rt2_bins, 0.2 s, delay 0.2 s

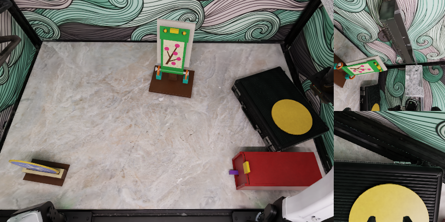R 354 -494 159, 15 -31 -94, -91 -42 0, 24. L 321 270 453, 82 -51 -27, 8 -35 93, 73. Camera 11 -5 708, 47 -1 -88, 0 -100 1

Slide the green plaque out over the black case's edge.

0 139 117 118 119 123 128 190 128 128 128 128 128 128 57
